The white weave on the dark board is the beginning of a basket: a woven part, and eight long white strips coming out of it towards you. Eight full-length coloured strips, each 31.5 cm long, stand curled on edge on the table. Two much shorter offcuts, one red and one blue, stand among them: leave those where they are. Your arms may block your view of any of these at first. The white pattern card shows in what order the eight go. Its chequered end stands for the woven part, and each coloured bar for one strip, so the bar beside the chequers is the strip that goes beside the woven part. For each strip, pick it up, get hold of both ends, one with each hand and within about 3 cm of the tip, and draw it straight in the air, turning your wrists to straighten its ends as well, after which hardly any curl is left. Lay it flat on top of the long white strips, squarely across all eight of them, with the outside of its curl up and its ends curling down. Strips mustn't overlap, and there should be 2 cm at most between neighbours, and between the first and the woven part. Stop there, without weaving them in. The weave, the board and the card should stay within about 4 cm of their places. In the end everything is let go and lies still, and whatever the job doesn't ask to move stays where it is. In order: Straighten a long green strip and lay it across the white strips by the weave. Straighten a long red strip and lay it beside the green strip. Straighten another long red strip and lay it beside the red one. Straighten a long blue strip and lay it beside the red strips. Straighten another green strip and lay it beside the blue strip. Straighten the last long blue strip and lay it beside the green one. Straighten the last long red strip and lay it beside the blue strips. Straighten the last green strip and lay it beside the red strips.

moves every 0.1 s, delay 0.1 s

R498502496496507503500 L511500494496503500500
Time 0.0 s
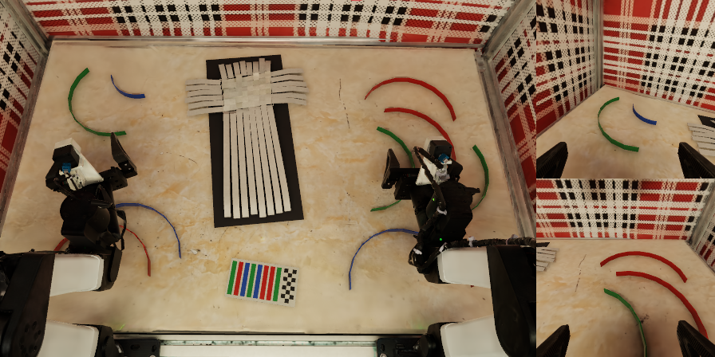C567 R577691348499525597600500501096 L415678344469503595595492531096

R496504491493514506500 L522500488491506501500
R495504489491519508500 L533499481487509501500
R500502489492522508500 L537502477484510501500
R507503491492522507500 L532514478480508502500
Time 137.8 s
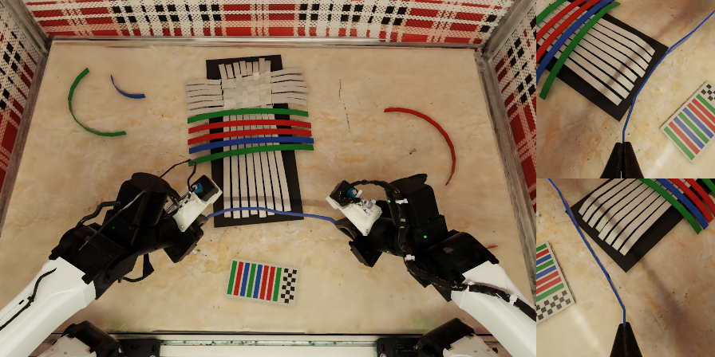C567 R535691307443575534555503584001 L472688308551577538557502418001

R506505498503472495500 L492510493499529504500
R509506498502472494500 L489508495500529505500
R512508498501472493500 L486510495500528506500
R514511496499472491500 L482512494499528508500
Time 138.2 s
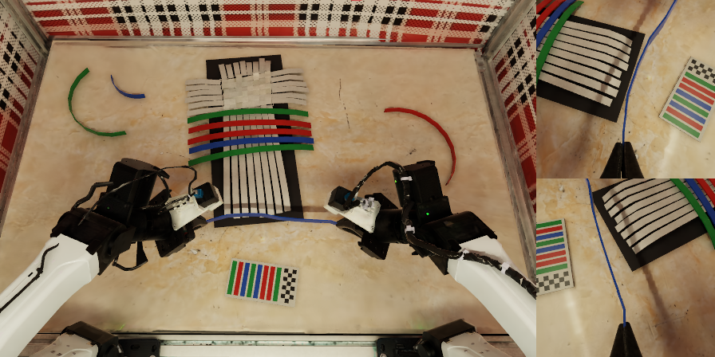C567 R536693309438576520530499595001 L471691308560577522532503405001

R517513493498473490500 L480514492498527510500
R520515490497474488500 L478514492498527511500
R523516489496474487500 L476515490497526512500
R530520487495486483500 L468520489496514515500
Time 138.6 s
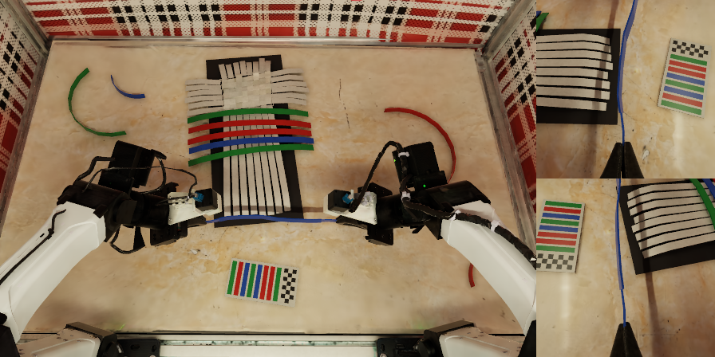C567 R536693310436577506502494600001 L470693309563578506503505400001

R537525486494497480500 L461524488495503518500
R545529485494510477500 L454527488495490522500
R552533486493518474500 L446533488494481525500
R552531488493519474500 L446531490494480526500
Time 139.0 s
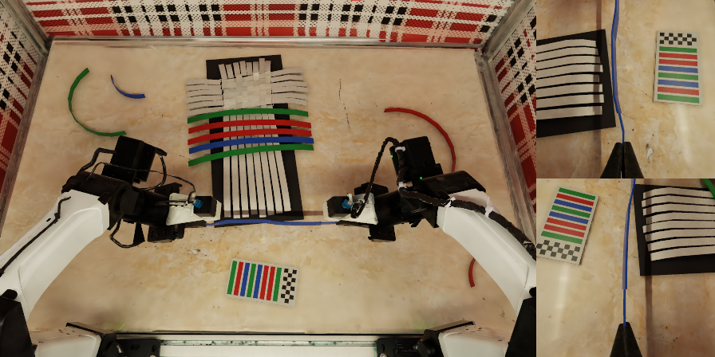C567 R536695309436577504496492600001 L471695307565576503496508400001

R552529492492518473500 L445530493493481527500
R544528508497515476500 L447529506497483526500
R537528520502512479500 L450529517502484524500
R536528520502512480500 L450528518502484524500
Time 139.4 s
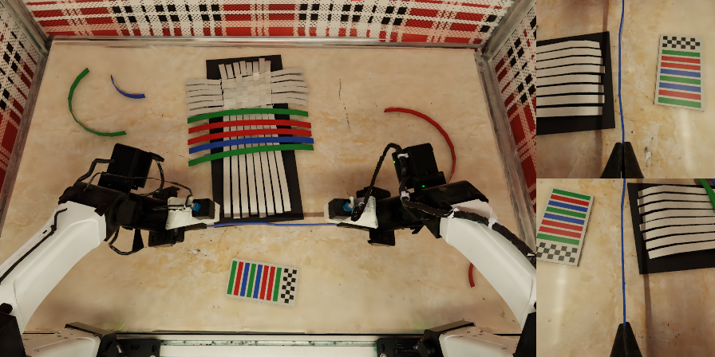C567 R536695311436576509500488599001 L470695309566575509500512401001

R529527526504510483500 L453527523505485521500
R523525531506509485500 L457524528507485518500
R520523532507508487500 L460523529508486516500
R514519537510506490500 L466519533511488513500
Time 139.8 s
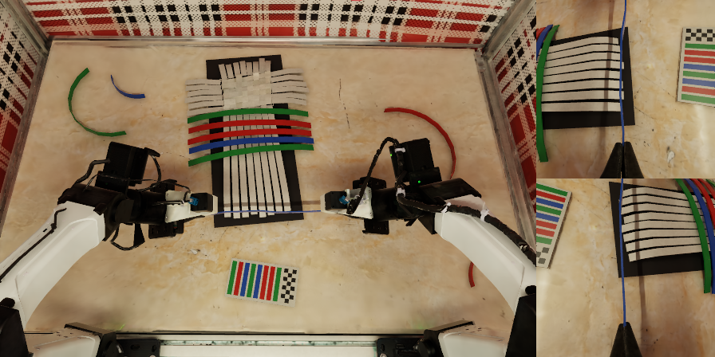C567 R534697318435574516500479598001 L469696315565574519504521402001

R508514541512505493500 L472514537514490510500
R506512538511504494500 L474512534513490509500
R498508539514502497500 L481508536515492506500
R490504540516499500500 L487505537517495503500
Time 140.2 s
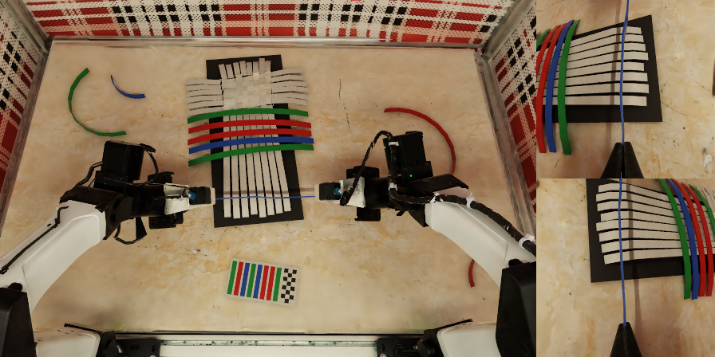C567 R532699328435571525500467595001 L467698323563571530507533406001

R490503534514499500500 L490504532515496502500
R490506537515498501500 L490507535517496502500
R492508539516499501500 L489508535518495502500
R492510539516499501500 L488509536518495502500
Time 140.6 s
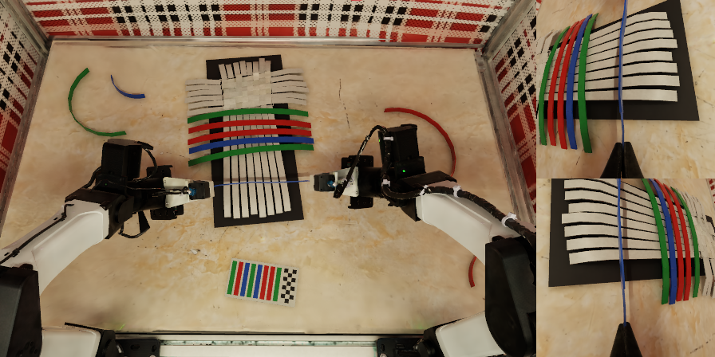C567 R531702338434567534500455589001 L465702331562567540509545411001

R493506534514499501500 L490505532516495501500
R494503530514499501500 L490501530516496501500
R494502526512499501500 L491499526514496501500
R495503522510499501500 L491500522512496501500
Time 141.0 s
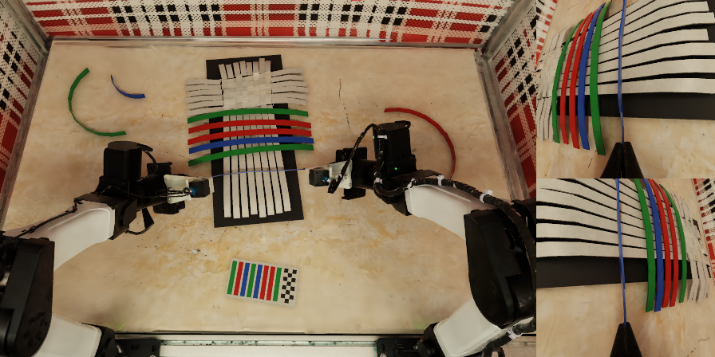C567 R529705345433562541499445583001 L464706338561562549511555417001

R496504519508499501500 L492500519510496501500
R496503517507500500500 L493500517509497501500
R496503515506500500500 L493500516508497501500
R496504514505500500500 L493500515508497500500
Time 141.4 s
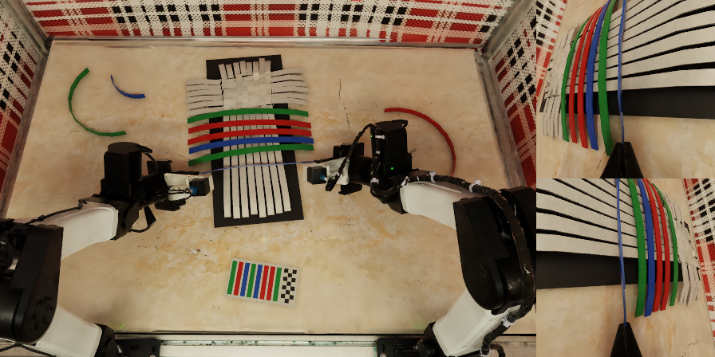C567 R528706349433559545499439579001 L463707341560559554512561421001

R497505513505499501500 L493501514507497500500
R497505511504499500500 L493500512506497501500
R497504508 L494498510505497501500
R497502506 L494496508504498501500
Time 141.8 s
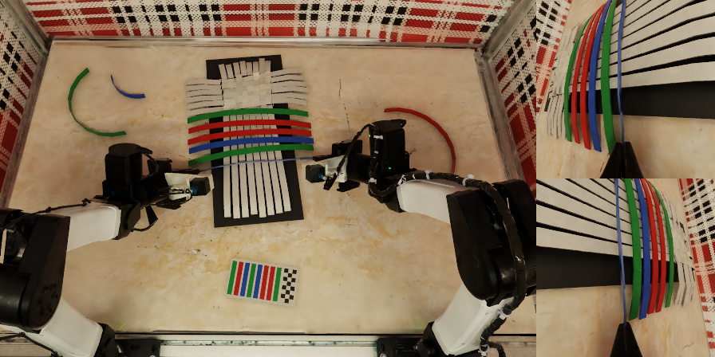C567 R528707352433557547499436577001 L463708343559557557513563424001

R498502504 L494497507503498500500
R499504503 L494498506502498500500
R499504502 L494498506502498500500
R499504501 L495499505
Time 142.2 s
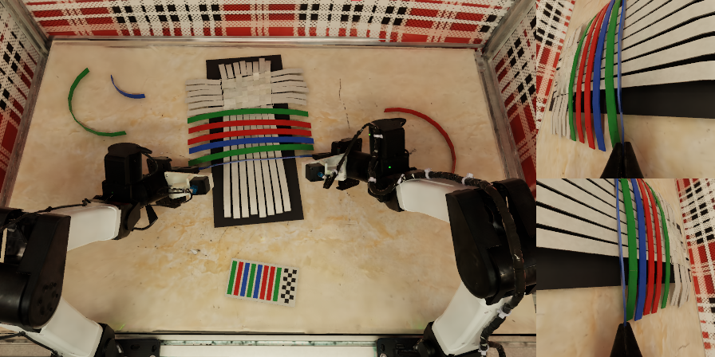C567 R527707353432556547499435576001 L462708344559556558513565425001

R500504500 L496499504
R501503500 L497499503
L498499502
hold
